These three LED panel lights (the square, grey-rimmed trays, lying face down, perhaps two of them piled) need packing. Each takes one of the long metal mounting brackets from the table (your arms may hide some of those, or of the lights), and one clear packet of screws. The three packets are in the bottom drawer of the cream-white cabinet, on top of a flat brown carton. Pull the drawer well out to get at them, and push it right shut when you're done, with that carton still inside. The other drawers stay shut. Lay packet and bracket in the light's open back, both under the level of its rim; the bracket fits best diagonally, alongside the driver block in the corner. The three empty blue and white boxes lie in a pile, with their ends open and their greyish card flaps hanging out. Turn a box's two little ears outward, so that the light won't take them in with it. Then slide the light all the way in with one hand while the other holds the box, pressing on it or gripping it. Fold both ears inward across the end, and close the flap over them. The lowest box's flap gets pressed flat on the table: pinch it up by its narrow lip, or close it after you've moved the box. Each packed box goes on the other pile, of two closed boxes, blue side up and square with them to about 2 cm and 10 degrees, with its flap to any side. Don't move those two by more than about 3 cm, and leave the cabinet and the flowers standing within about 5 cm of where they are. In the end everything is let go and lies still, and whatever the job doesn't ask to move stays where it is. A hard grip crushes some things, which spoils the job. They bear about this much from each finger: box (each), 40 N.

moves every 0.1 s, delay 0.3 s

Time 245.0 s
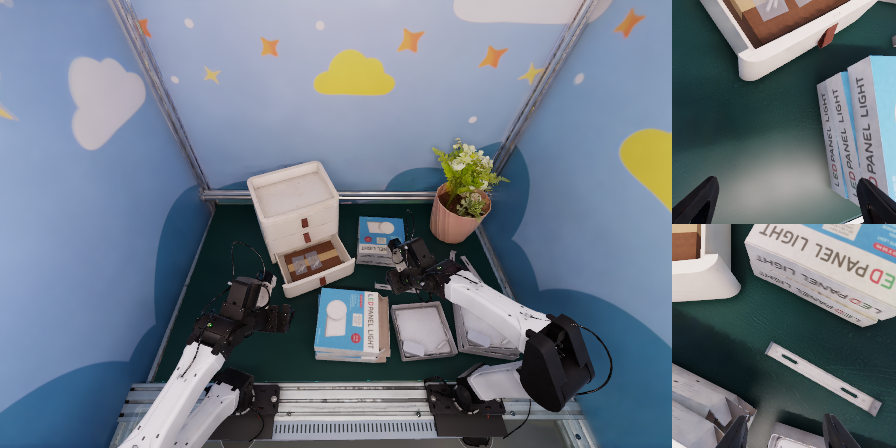C549 R548693365477585548592503539048 L466688333532581549595474481092

R459488526508504501500
R459489525508504501500
R459491525508504501500
R459493524508504501500
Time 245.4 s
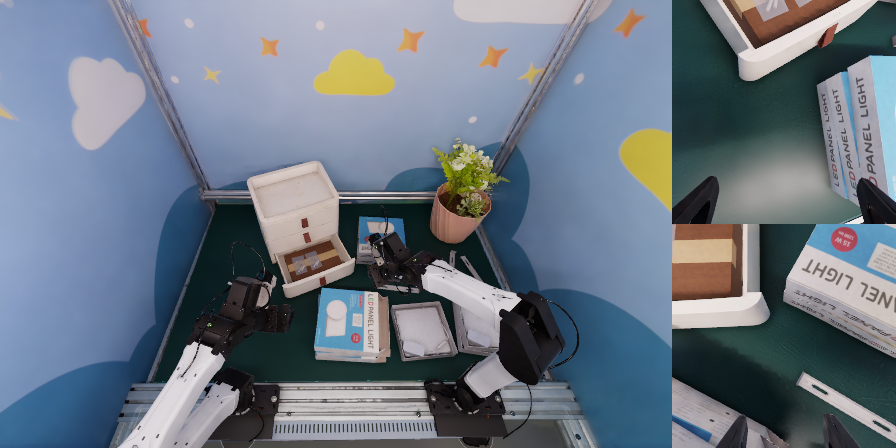C549 R535693370477584549591502540048 L466688333532581549595474481092

R459495524507504501500
R458497523507504501500
R458498523507504501500
R459501521507504501500
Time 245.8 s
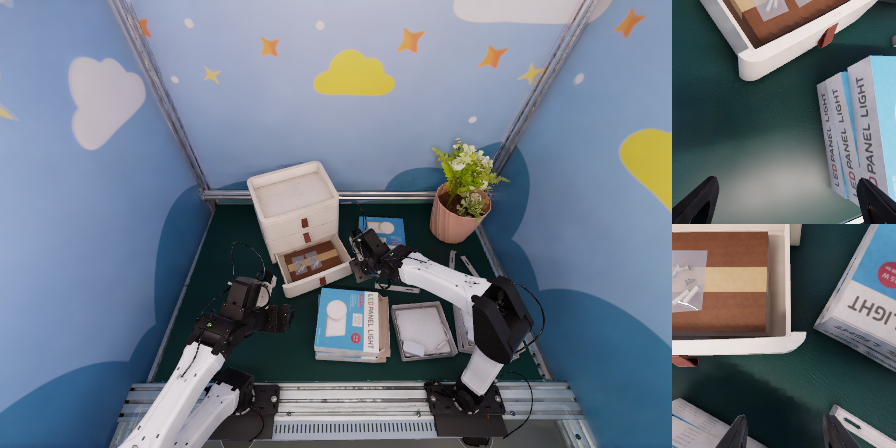C549 R521694375476584549591502542048 L466688333532581549595474481092

R460502520507504501500
R460503520506504501500
R473499516506504501500
R476499514506504500504
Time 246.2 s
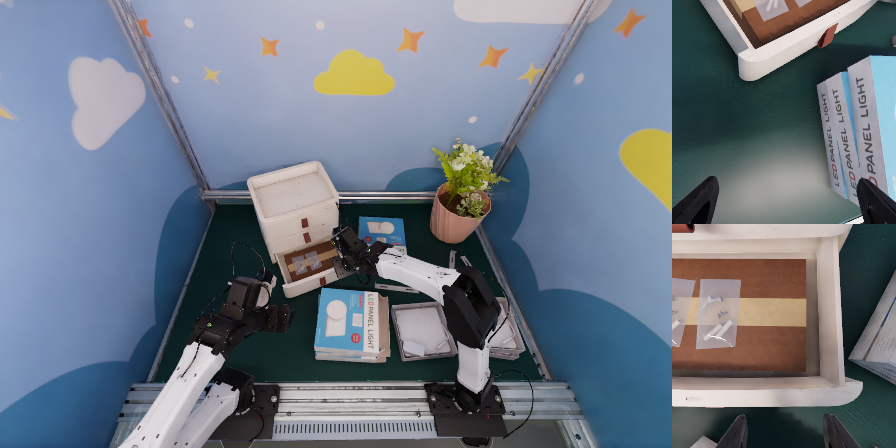C549 R507698380475583550590502543048 L466688333532581549595474481092

R479499513505504500500
R475499515506504500500
R482499510505503499500
R486500507504503499500
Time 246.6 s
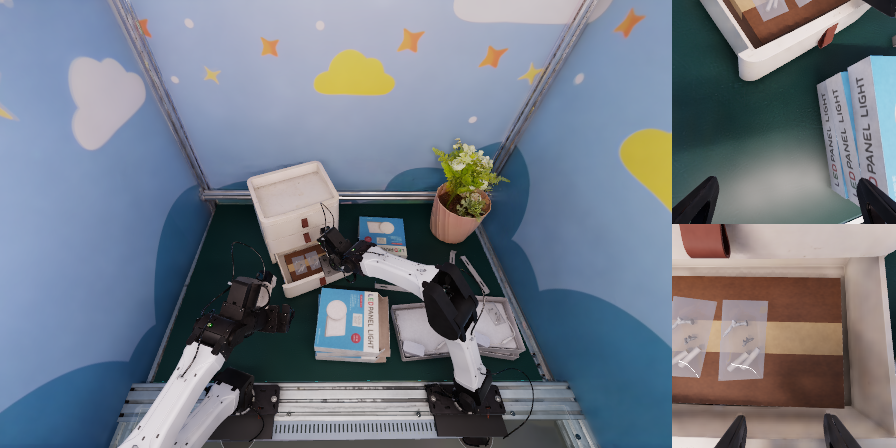C549 R497700384473582551590502543051 L466688333532581549595474481092

R488498507504504499500
R486497509505504499500
R488498508505504499500
R489499506504503499500
